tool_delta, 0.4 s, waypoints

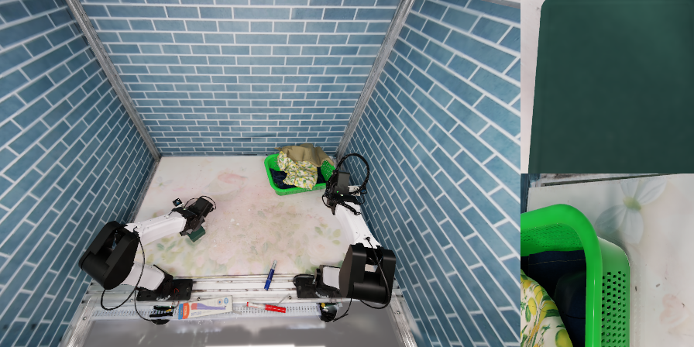R 343 703 506, 33 65 68, 16 67 -72, 55. L -325 827 405, -44 79 43, 73 4 68, 68. Camera 879, 1 76 65, 100 -1 0

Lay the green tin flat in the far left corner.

R500500500500500500499 L564522527485504512459
